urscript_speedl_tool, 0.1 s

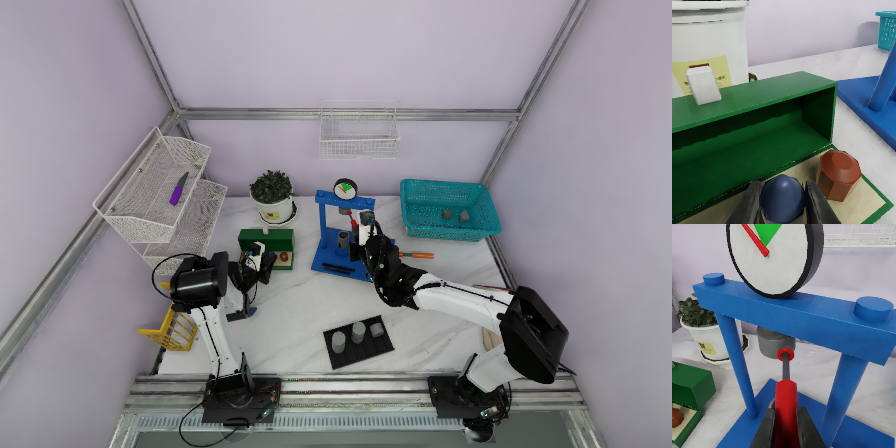R 63 627 491, -29 20 94, 96 1 29, 14. L -226 821 523, 46 20 87, 88 0 -47, 28. Camera 869, 0 77 63, 100 0 0

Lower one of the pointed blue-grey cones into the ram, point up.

speedl(in_tool([0.000, 0.000, 0.000, 0.00, 0.00, 0.00]), a=5) # right
rq_move(255) # right
speedl(in_tool([0.123, -0.003, -0.017, 0.02, 0.08, 0.09]), a=5) # left
rq_move(207) # left
